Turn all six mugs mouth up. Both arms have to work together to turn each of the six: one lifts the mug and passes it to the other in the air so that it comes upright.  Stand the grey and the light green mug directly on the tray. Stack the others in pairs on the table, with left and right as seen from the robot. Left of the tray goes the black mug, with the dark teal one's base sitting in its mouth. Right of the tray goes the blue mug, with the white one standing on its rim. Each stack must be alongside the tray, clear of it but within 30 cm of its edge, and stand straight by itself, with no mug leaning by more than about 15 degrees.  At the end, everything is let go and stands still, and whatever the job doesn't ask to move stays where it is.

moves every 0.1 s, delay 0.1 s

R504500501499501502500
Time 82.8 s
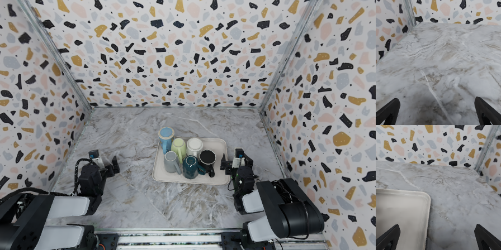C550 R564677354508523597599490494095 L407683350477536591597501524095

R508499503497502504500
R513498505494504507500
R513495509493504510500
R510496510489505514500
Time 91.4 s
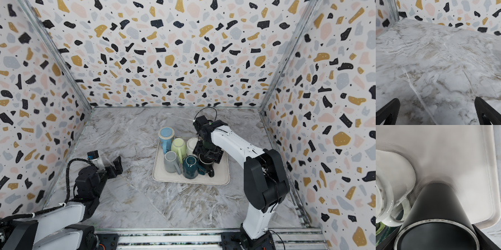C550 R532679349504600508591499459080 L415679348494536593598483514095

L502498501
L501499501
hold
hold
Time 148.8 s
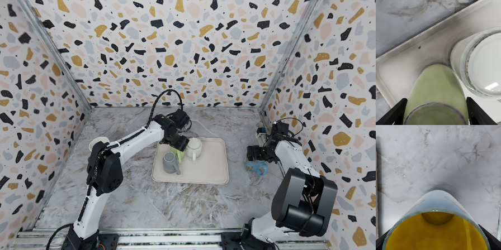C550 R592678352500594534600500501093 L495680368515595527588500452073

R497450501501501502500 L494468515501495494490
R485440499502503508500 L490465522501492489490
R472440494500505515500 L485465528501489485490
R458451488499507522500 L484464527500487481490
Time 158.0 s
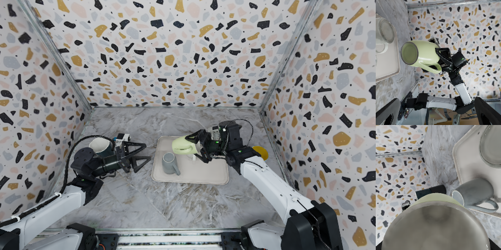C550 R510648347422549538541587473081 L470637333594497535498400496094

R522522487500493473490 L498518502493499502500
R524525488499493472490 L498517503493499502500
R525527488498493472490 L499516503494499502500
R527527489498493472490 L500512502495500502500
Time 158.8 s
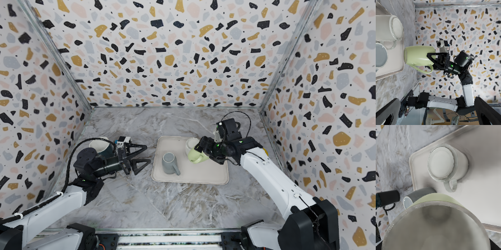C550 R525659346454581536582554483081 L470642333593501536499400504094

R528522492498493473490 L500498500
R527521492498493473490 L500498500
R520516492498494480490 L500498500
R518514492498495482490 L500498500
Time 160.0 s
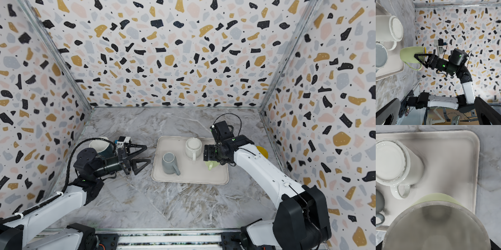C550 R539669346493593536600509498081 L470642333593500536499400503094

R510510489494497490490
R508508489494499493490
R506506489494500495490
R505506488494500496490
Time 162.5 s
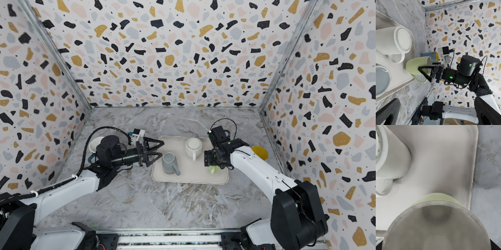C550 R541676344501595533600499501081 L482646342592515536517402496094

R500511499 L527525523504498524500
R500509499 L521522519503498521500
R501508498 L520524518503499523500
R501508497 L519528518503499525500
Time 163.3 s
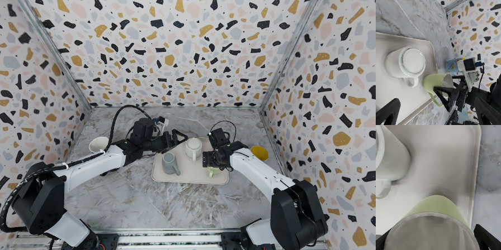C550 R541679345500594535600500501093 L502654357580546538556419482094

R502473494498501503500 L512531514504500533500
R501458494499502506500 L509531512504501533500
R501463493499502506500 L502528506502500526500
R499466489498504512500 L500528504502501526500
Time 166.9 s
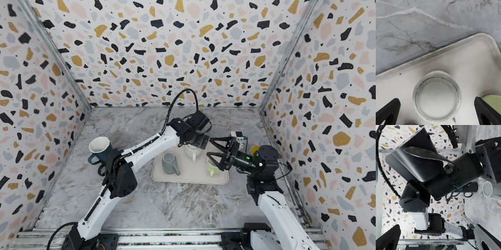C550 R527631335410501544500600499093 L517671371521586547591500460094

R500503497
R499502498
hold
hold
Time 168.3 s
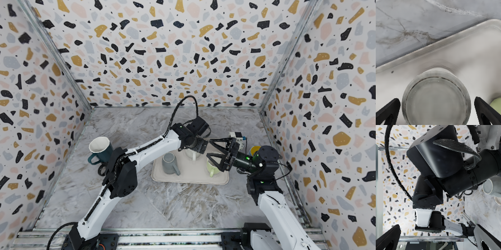C550 R527631334409501542500600499093 L516682370519588544591501459094

L502509504
L503499505
L504492505502499498500
L502493504
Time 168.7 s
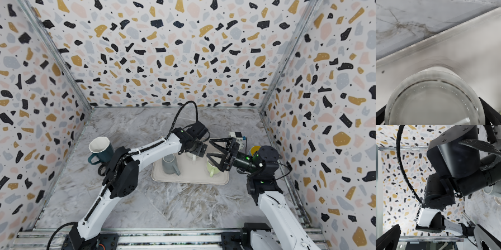C550 R527631334409501542500600499093 L516687370519588544591501459094

L501493503
L500495502
L499498501500499500460
L498499501500499501460
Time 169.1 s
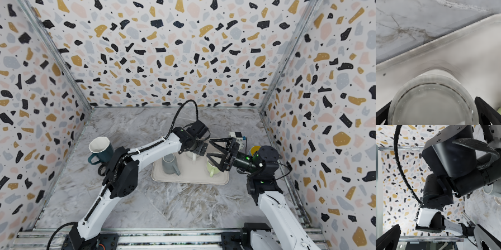C550 R527631334409501542500600499093 L517686370520587545591500459088

L498501500500500501460
L498501500500500501460
L499501501500500501460
hold
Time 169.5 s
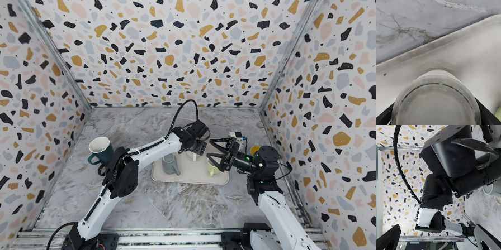C550 R527631334409501542500600499093 L517685370520587545591500459082

hold
L499493500
L499486500
L498475497500499496490
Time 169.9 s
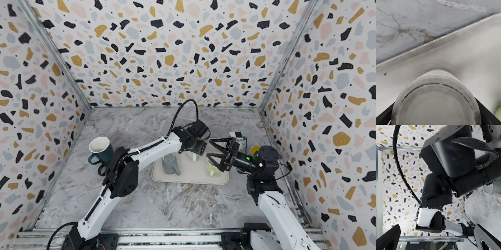C550 R527631334409501542500600499093 L516685370519588544591501459082

L498464495501497492490
L496454491500496485490
L495442486500494478490
L495431484501493471490
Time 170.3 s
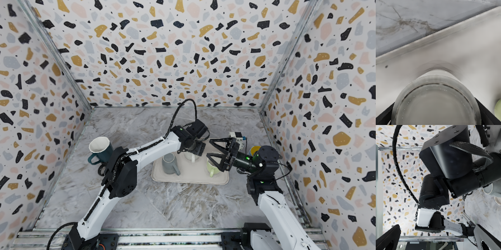C550 R527631334409501542500600499093 L514685367518590540592499461082

L500422487504491465490
L505422490505491462490
L507427491504491461490
L508435492503492462490
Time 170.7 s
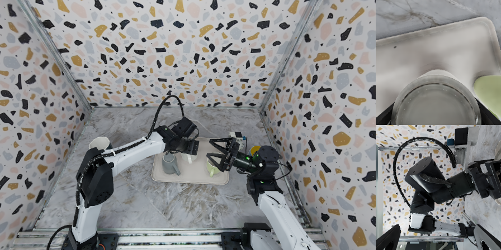C550 R527631334409501542500600499093 L509674361530587539593481469082

L507439491503492462490
L507441491503492461490
L507439492504493460490
R499501500 L507438494505493460490
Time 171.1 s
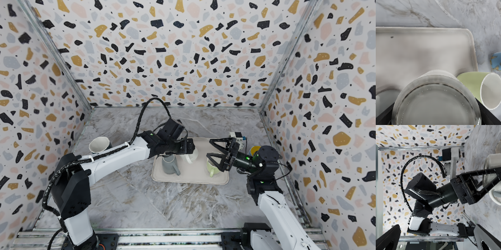C550 R527631334409501542500600499093 L506667356546579540589458481082

R498502500 L507437496505493459490
R496504500499499500500 L507438496505493459490
R494505500499498500500 L506439496506494459490
R491506500498497500500 L506439496506495458490
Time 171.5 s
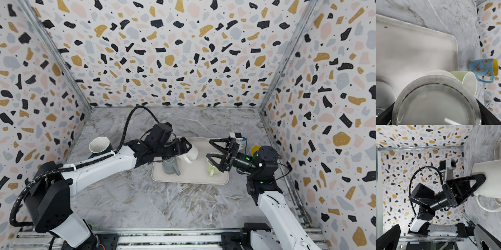C550 R526632334409501542500600497093 L503662352562565544574433495082

R490506499498496500500 L505439496507495458490
R489505499499496500500 L504438497507496458490
R489505500499497500500 L503436497508496457490
R488505500500497500500 L501434496508497457490
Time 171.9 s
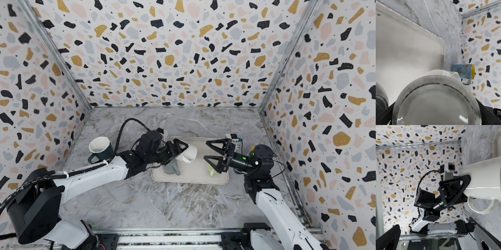C550 R524635334407503538500600493093 L501661349572550548554416505082

R490504500500497500500 L500433496509498459490
R493502501 L501433496510500464490
R494500501 L502433496512501468490
R494499501502499500500 L501434494512502471490
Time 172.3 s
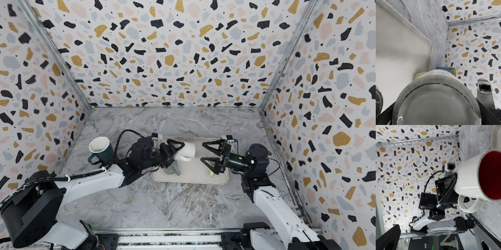C550 R521638334406504534501599490093 L500658349578534552532406512082

R494500501 L499437492512503473490
R494500502501499500500 L497439491512503474490
R495499501 L497441491512503476490
R496497501 L498444492512503479490
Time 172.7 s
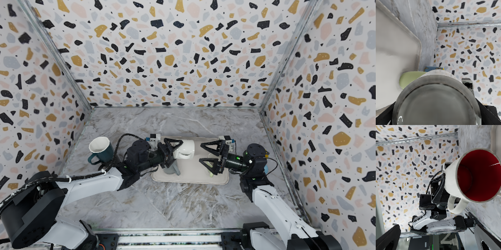C550 R519639333406505532501599488093 L500655348581523554518403514082

R498496501 L499446493513503483490
R498495501503501501500 L500449493513503485490
R498495502503501501500 L499452493513503487490
R498496501 L499454493513503488490
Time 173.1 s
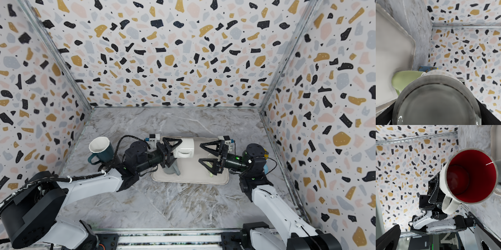C550 R519639333405505532501599489093 L500652348582518554512402514082

R499497501 L499455492513503488490
R500498501 L499458494512503489490
L500466496510502491490
L500478499507501494490
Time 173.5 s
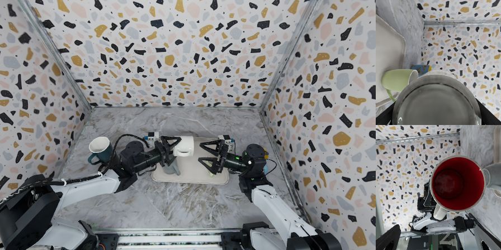C550 R519638334406504533501600491093 L500645347584509553506400508082

L500488500505500496490
L500494501503500498490
L500498501
hold
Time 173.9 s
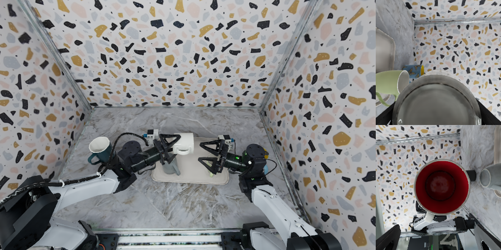C550 R519638334406503533500600491093 L500640346585502552501400502082

L500503501
L500504501
L500504501
L500504501
L500504501
L500504501
L500504501
L501503500
L501503500
L501503501
L501503500
L501503500
R491501501 L500503500
R483502502 L500503501
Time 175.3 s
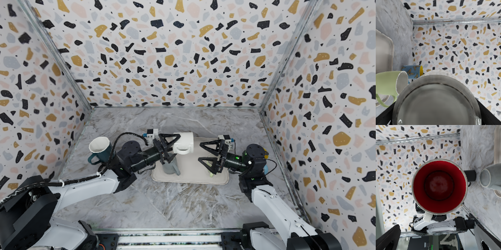C550 R518638334406503533500600491093 L499640346585501553501400502082

R477502507500500499500 L500503501
R477499514 L501503500
R480496525504503500500 L500502500
R483490533506504500500
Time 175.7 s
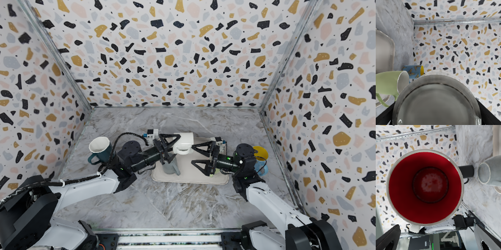C550 R511642334405507529503599485093 L500641347585502553501400502082

R489488539508504501500
R493487540508503501500
R497489529507503501500 L501497498
R500489517506502501500 L502497498
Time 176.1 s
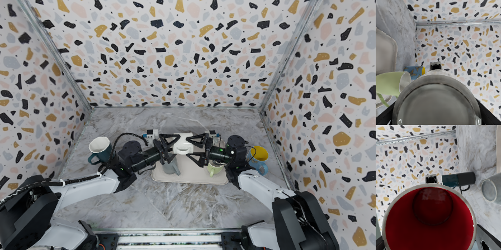C550 R506643344405507530503599486093 L499642347584504554502400503082

R502488508506502501500 L501496498
R503488507506502501500 L501496499
R503489507505502501500 L500496499
R503489507505502501500 L500496500
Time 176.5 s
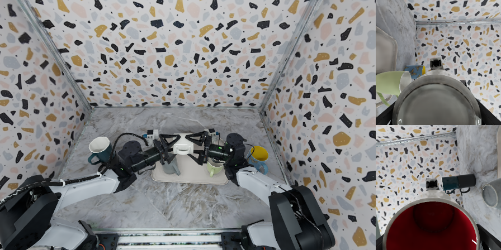C550 R506643345405507531502599487093 L499642347585504553502400503082

R501490506505501501460 L500496500
R501493504504501500460 L500497500
R501496503502501500460
R501496502502501500460
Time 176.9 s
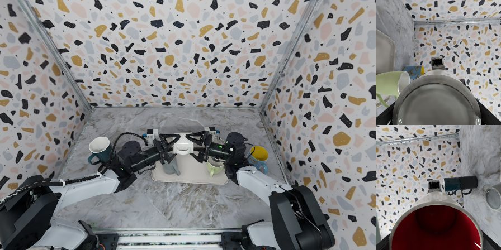C550 R506641346405505531502599490083 L499641347585502553502400502082

R501497502501501500460
R501498502 L500500500499500500514
R501498502 L500501500499500500513
R501498502 L500501500499500500512
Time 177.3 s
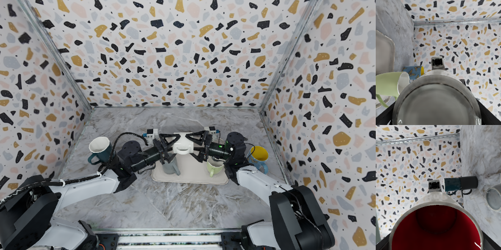C550 R506641347405505532502599490083 L499640347585501553501400501088

R500497500 L500505500
R499498499 L500506500497500502500
R499498498 L500506500497500502500
R509498498 L487506500497500502500
R519498498 L474505500
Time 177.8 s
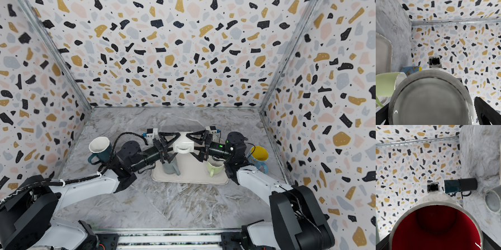C550 R507641347406505533502600490083 L499639347585500553500400501094

R522500498503501495490 L473509500495498508500
R519503494505503490490 L478512500493496513500
R515504490506503483490 L491519498490497520500
R515504491507504479490 L496525500487496524500
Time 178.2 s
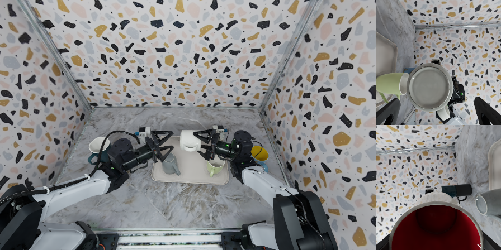C550 R514642350408508539505599491083 L492638347584503555502400502094

R520507495506505476490 L496529502487495527500
R525514496504506474490 L495533500486494529500
R528520494500505473490 L493536500486494530500
R530520492499503472490 L491537499487494531500
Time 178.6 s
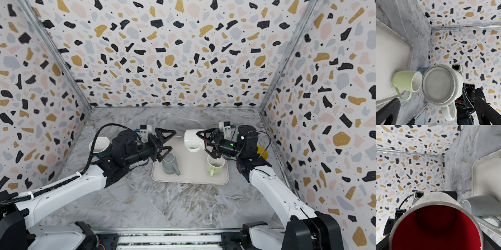C550 R520640350415525547528596499083 L493639348579526555523403512094

R532517490498501472490 L490539500487495532500
R534515488498500472490 L489544500486495533500
R537514486497499472490 L488547500485495534500
R539515485496498472490 L486547498485495534500
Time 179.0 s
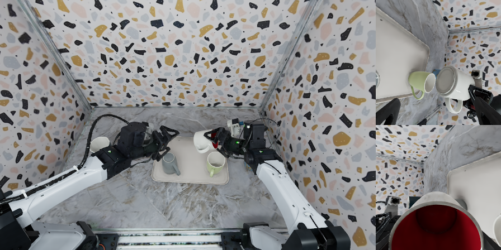C550 R531643351429547552554584497083 L493641349569547555543412521094

R542516484494497473490 L485544497486496534500
R543517485493496474490 L483542496487496533500
R529517484492496481490 L483538495489497527500
R528516484492495483490 L482537495490497526500
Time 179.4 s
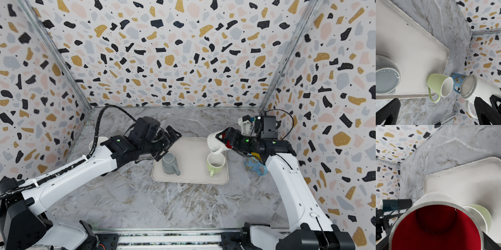C550 R546644351446565554575566495083 L493647349554567551561427531094

R530513484492495483490 L482535495490497527500
R527510487493495486490 L485530497491497524500
R532509488494496484490 L485530497491497525500
R533509486493495484490 L483532496490497527500
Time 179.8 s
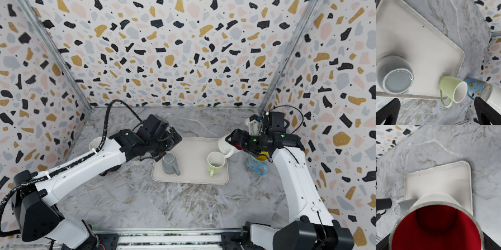C550 R557646350460576551586551493083 L492651349541578548571440536094

R529509486493495486490 L483530496491498525500
R533508487493496485490 L482531495490498526500
R534509486492495484490 L480531493490497528500
R530508487492495486490 L481528494491498526500
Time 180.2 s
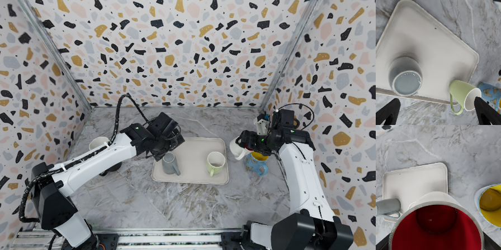C550 R569647349474583548594534493083 L491655350527586543579454541094

R531509487492495486490 L481529493490498526500
R528509487492495487490 L478528493490498526500
R526508487492495488490 L479525494491498525500
R518507489493495491490 L480523493492498522500
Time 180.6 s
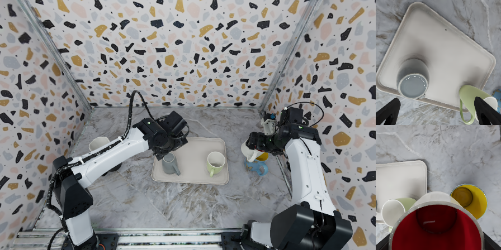C550 R581647348487589545598517494083 L491658351514591539585469543094

R514507490492495493490 L479522491492499521500
R511507490492495495490 L480520492493499520500
R509507490492495496490 L481519493494500519500
R507507490493496497490 L482519493494500519500
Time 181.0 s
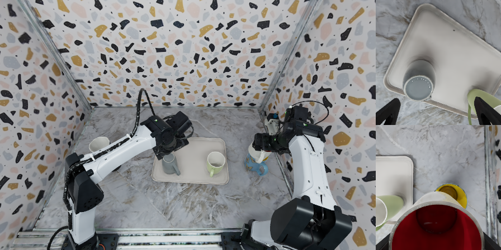C550 R588648347496591541600506497083 L490660351504593536587479544094

R505506490493497498490 L482519493494500518500
R504506491494497498490 L483518493495500517500
R503506491494497499490 L483517493495500516500
R503506491494497499490 L483516493495500516500
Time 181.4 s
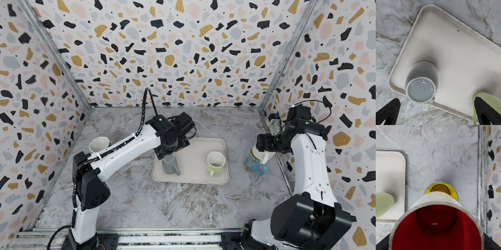C550 R591648347500592539600500499083 L490662351499594534588485544094

R501506491494498500490 L484515494495500515500
R498506492494499501490 L484515494495500514500
R496505492495499502490 L484515494495500513500
R494505492495499503490 L484514493496500512500
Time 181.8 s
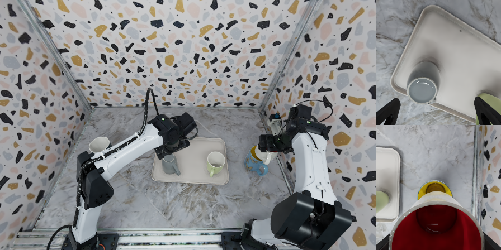C550 R594648347503593537600497501083 L490662351496594534589488544094

R494505492496499504490 L485514494496500512500
R493505492496500504490 L487513494496500510500
R494505493496500504490 L490510495497500508500
R494504495497500503490 L493504497498500504500
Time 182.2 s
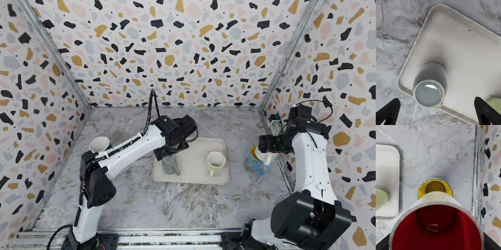C550 R593649346502594535600497501083 L487665350488594531589496545094

R496503497498500503490 L496500498
R496501499
R498501500
R498500501
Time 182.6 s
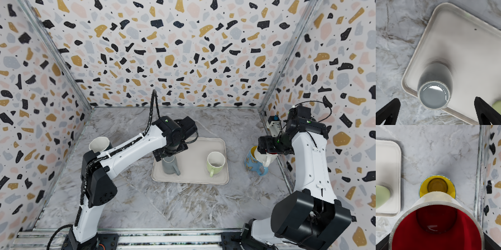C550 R592650344500595533600499502083 L486666350485594530589500545094

hold
hold
hold
hold
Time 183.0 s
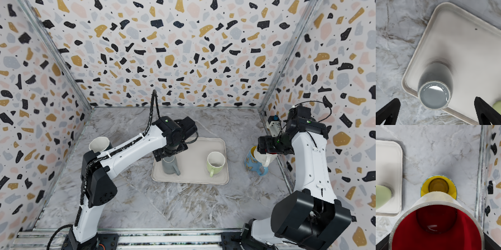C550 R592650344500594533600500502083 L486666350485594530589500545094

hold
L501498500
L502498500
R502501511501500499490 L500500497500500500500
R503502522502500499490 L499501493499500501500
R504503525 L498503493499500502500
R503503523503500498490 L500502495499500501500
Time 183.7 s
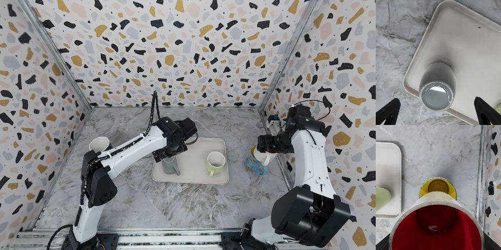C550 R593651347499595532600501501083 L485667349484594529590502544094

R501502515503500498490 L500506497
R501502510503500498490 L499510498499500501500
R501503507 L500514499
R501507505 L502514500
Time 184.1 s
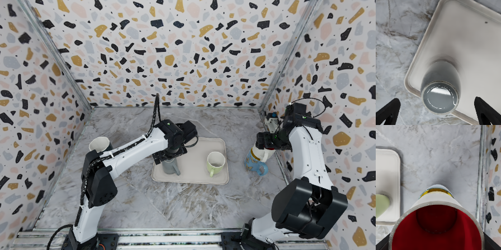C550 R593652351499594533600501501083 L485670347482595527590505544094

R500511503500499499490 L503516501
R499515501 L503516502
R499515500 L504514503502499498500
R499515500 L505513504502499497500
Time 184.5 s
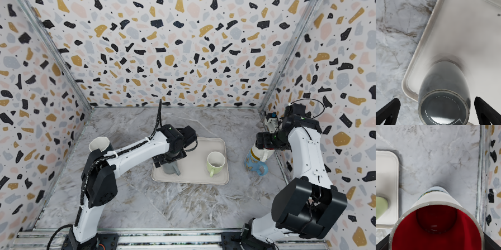C550 R594653352500594535600500500083 L484676346480595525590508544094

R499510501 L505515504502499497500
R499506501 L504517503502499497500
R499504501 L505511503502500498500
R499504500 L505504504502500497500
